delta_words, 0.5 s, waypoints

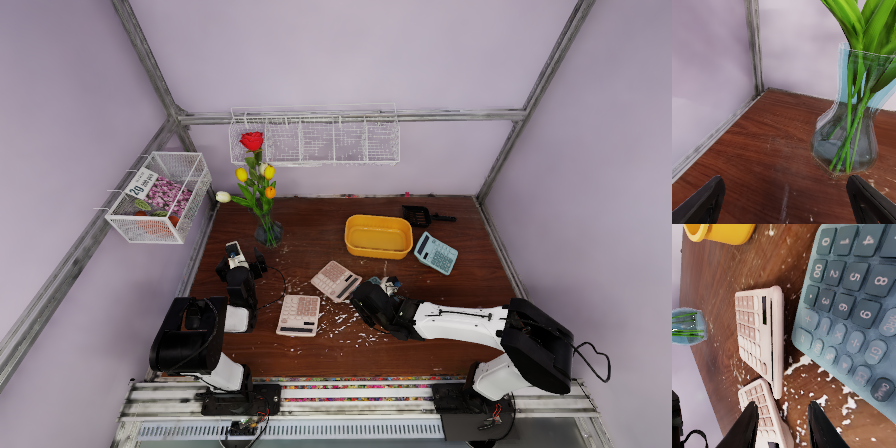R 60 805 371, -37 71 60, 52 69 -49, 37. L -306 760 498, -33 17 93, 94 -1 34, 92. Camera 886, 0 77 64, 100 0 0

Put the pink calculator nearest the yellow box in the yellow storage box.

R left 6 up 4 away 1 tipleft 1 close 1
